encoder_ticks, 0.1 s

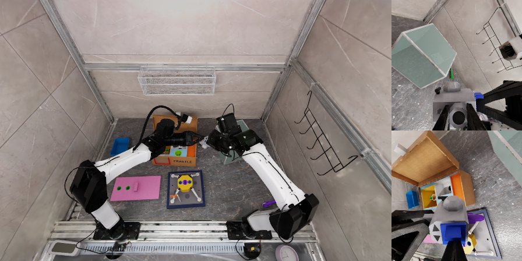R joints 28 79 85 -57 -5 51, 312 -128 294, 52 37 -77, -23 -81 -54, 0. L joints -37 97 74 3 34 -42, 342 -76 288, 27 -92 -27, -50 -38 78, 20. Camera -131 -48 905, 65 -1 -76, 0 -100 1
2362,2943,3010,1404,1992,2632,0,1625,3151,2893,2085,2433,1570,20

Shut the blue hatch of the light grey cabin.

2360,2953,3010,1413,1985,2623,1,1626,3150,2893,2083,2435,1571,0
